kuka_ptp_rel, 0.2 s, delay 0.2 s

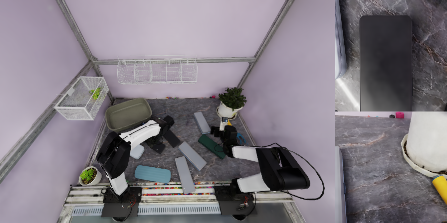R joints 3 88 23 40 9 0, 389 -317 83, 90 -14 -41, -11 -99 8, 89. L joints -38 104 77 -63 -25 -94, 302 154 85, 24 33 -91, 82 -58 1, 89. Camera -53 57 795, 63 0 -77, -1 -100 -1

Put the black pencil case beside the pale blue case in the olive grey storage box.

L: PTP_REL {A1 -0.03, A2 0.08, A3 -0.01, A4 0.09, A5 -0.04, A6 -0.04}
